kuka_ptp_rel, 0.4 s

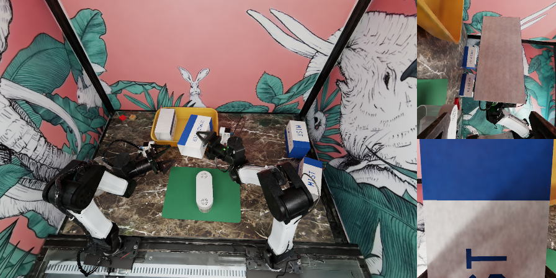R joints 28 106 50 51 -29 84, 405 3 194, 55 83 -8, -1 -9 -100, 79. L joints -8 98 22 78 49 -96, 335 126 169, 54 -84 2, 8 7 99, 94. Camera -106 -73 878, 60 5 -80, 8 -100 0

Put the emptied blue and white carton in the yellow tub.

R: PTP_REL {A1 -0.04, A2 0.08, A3 0.02, A4 0.19, A5 -0.07, A6 0.18}
R: GRIP(74.9)
L: PTP_REL {A1 -1.18, A2 0.67, A3 0.82, A4 -0.17, A5 -1.16, A6 -0.05}
L: GRIP(94.5)
